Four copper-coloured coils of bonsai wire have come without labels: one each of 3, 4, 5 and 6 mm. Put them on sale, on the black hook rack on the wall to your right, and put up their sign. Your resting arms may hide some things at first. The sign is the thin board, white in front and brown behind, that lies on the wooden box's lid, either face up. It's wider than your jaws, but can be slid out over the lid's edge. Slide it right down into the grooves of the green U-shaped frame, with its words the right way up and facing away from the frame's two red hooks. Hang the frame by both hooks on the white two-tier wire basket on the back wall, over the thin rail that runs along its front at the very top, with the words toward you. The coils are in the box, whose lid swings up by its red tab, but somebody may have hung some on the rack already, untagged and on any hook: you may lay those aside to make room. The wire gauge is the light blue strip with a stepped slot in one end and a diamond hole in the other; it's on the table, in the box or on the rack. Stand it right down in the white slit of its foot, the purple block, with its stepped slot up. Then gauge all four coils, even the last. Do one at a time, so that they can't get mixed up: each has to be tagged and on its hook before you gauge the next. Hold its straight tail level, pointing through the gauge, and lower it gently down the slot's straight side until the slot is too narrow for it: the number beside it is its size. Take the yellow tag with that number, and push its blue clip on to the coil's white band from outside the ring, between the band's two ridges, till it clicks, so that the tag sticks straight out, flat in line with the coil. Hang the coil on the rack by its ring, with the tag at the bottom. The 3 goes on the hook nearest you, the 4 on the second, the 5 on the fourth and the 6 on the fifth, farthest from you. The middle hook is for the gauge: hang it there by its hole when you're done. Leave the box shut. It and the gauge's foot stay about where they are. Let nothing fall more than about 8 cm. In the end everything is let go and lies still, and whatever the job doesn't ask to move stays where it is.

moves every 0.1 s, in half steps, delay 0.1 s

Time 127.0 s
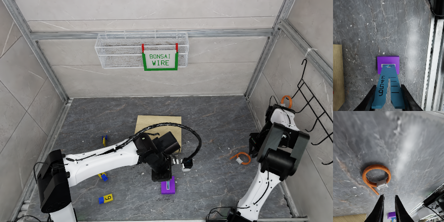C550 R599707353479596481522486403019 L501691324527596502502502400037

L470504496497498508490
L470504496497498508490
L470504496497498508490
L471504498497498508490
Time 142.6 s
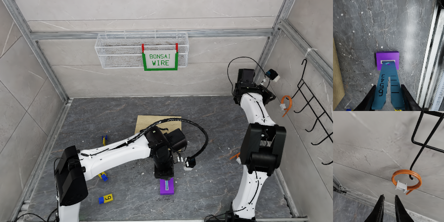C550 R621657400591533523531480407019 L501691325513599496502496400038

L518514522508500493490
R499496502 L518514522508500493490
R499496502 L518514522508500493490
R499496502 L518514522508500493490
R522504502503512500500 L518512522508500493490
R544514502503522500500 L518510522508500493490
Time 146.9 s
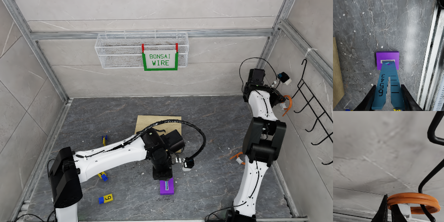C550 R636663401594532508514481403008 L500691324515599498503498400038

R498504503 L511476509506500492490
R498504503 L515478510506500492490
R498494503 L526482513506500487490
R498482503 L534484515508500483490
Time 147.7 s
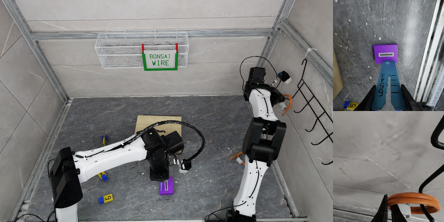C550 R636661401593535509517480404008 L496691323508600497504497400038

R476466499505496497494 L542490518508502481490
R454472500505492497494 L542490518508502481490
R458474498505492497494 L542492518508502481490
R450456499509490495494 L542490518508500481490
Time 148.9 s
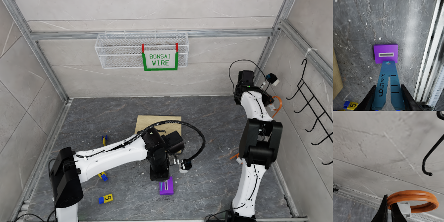C550 R624665401591538517527476407007 L496691323509600497504497400038

R476434499516496492494 L532492515507500485490
R482440496515496494494 L527492511504502488490
R488442496515498494494 L518492506503500490490
R492442494515500494494 L510492503502500494490
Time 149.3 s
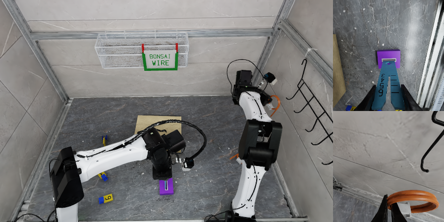C550 R621665402591538519529477407007 L500691325514599500504499400038

R494440495513500493494 L504492501
R494440495513500493494 L502492501
R494440495513500493494 L502492501
R495444493513500493494 L502492501
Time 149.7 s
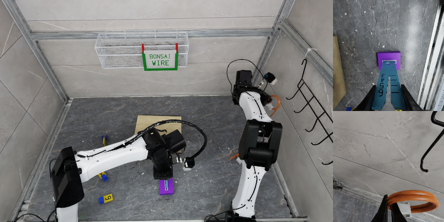C550 R621662402591537520530478407007 L500691325514599500504499400038

R498460496509502495494 L502492501
R501482496504502495494 L502492501
R503502500 L502492501
R503508500 L502492501
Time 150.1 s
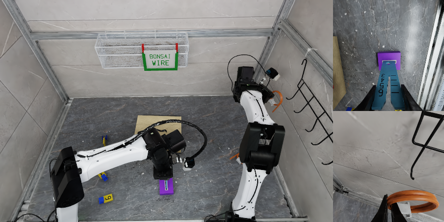C550 R620656401591534522529483406007 L500691325514599500504499400038

R502510501 L502494501
R502512501 L502494501
R502512501 L502494501
R500512503 L502494501
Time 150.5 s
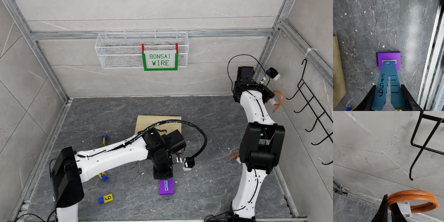C550 R621656401592533522529482406007 L500691325514599500504499400038

R500512503 L502494501
R500512503 L502494501
R500512503 L502494501
R500512503 L502494501
R500510503 L501494498
R502510501 L500494497
R500506500 L498494496
L495496493
L483500486496500505490
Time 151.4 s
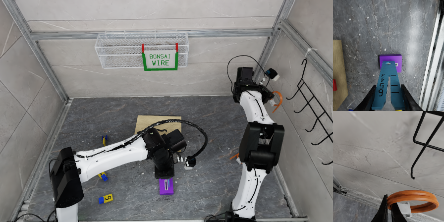C550 R621657401592534521529481406007 L503690326519598502503502400038

L475506483495500509490
L472510480494500511490
L471514482493500512490
L471516482492500514490
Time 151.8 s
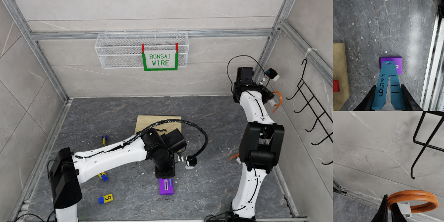C550 R621657401592534521529481406007 L503690326520598503503502400038

L471516485492500514490
L471520485492500514490
L471522485490500515490
L471526485490500515490
L471530485491500518490
L471532485491498518490
L471536485489498520490
L471536485489500520490
L471536485489500520490
L471536485489500520490
L471536485489500520490
L471536485489500520490
L473532486491500518490
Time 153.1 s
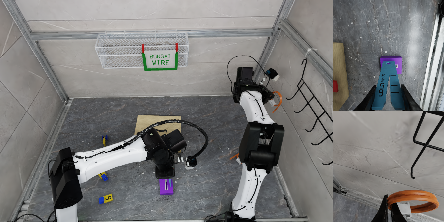C550 R621657401592534521529481406007 L503691325518598502503501400038

L476522489492500514490
L477522487492500514490
L477522487493500512490
L479520488493500512490
L479520488493500512490
L479520488493500512490
L480520489493500512490
L480520489494500511490
L480520489494500511490
L480520489494500511490
L480520489494500511490
L480520489494500511490
L480520489494500511490
L480520489494500511490
L486504492495500509490
L491488495498500506490
L494476498498500503490
L496462499500498500490
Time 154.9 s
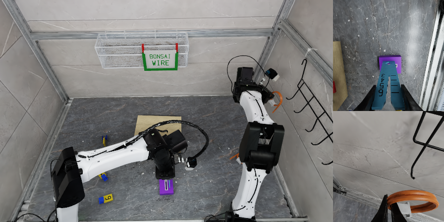C550 R621657401592534521529481406007 L502691325516599500503500400038

L497458500501496498490
L500456503502494497490
L511458509506494492490
L520462516508494486490
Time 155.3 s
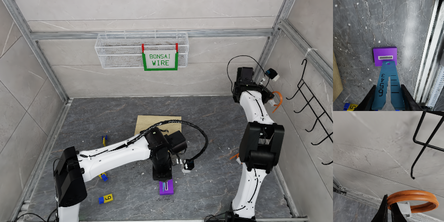C550 R621657401592534521529481406007 L497691322507600495504495400038

L526466518512496482490
L529468521513496480490
L531472522513498480490
L529476521513498480490
L528480522513498480490
L528482522513498480490
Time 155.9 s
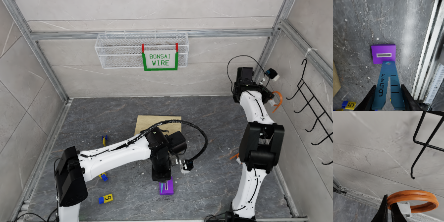C550 R621657401592534521529481406007 L497691322506600495505494400038

L528482522513498480490
L530482524512498482490
L531482522512498482490
L531482522512498482490
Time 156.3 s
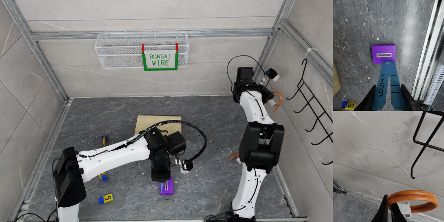C550 R621657401592534521529481406007 L496691322506600495505495400038

L531482522512498482490
L531482522512498482490
L531484522512498482490
L531484522511498483490
L528484520510500485490
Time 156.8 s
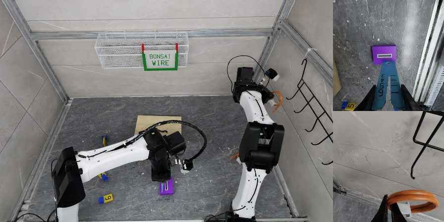C550 R621657401592534521529481406007 L498691323510599497505496400038

L520484513509500489490
L503486502
L495488496
L491488495
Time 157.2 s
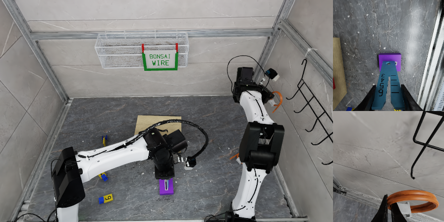C550 R621657401592534521529481406007 L501691325515599501505500400038

L491488495
L491488495
L494490495
L497492498
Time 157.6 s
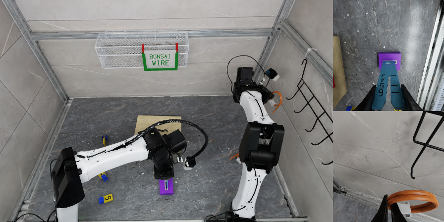C550 R621657401592534521529481406007 L500690325514599501505500400038

L500496500
hold
hold
hold
